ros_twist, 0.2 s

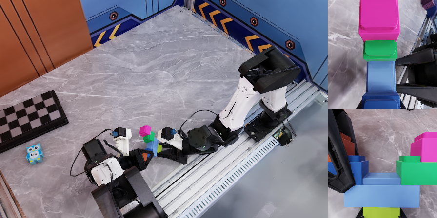R 152 91 40, 63 64 -44, 72 -69 2, 31. L 155 145 63, 5 -85 -52, -51 -47 72, 31. Camera -190 347 892, 45 -36 -82, -63 -78 0

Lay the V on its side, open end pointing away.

right_twist: {linear: {x: 0.000, y: -0.001, z: 0.005}, angular: {x: 0.00, y: 0.00, z: 0.00}}
right_gripper: {position: 0.020}
left_twist: {linear: {x: -0.024, y: 0.009, z: 0.008}, angular: {x: 0.02, y: 0.02, z: -0.10}}
left_gripper: {position: 0.056}
